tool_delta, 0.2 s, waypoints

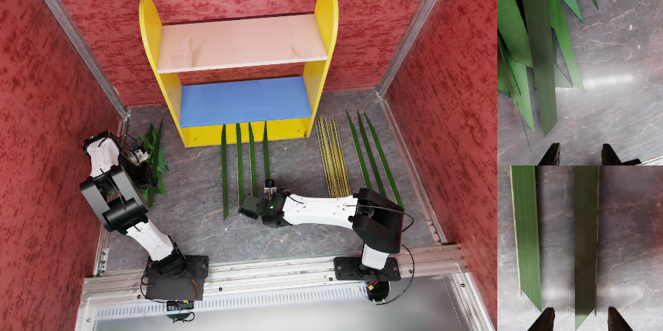R 51 927 314, 0 94 33, 100 -1 4, 37. L -366 878 408, 29 96 -4, 95 -29 10, 30. Camera 968, -2 88 48, 100 2 0

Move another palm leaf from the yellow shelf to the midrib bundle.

R493501521499499499501 L495526501494505496501
